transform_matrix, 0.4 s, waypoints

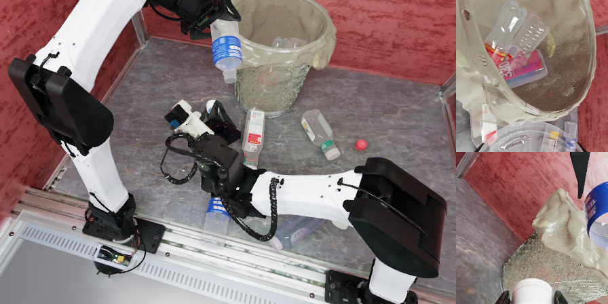R 260 134 228, 95 30 -1, 22 -68 70, 29. L 419 143 334, 47 -61 -64, -1 -73 69, 57. Camera -120 2 701, 51 13 -85, 25 -97 0
right matrix: -0.202 0.222 0.954 0.260 0.674 -0.675 0.300 0.134 0.710 0.704 -0.013 0.228; gripper: 0.029
left matrix: 0.882 -0.007 0.472 0.419 0.321 -0.725 -0.609 0.143 0.347 0.688 -0.637 0.334; gripper: 0.057

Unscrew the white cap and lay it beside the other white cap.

right matrix: 0.037 0.435 0.900 0.288 0.659 -0.688 0.305 0.153 0.751 0.581 -0.312 0.181; gripper: 0.016
left matrix: 0.769 -0.116 0.628 0.467 0.365 -0.727 -0.582 0.124 0.524 0.677 -0.517 0.377; gripper: 0.032
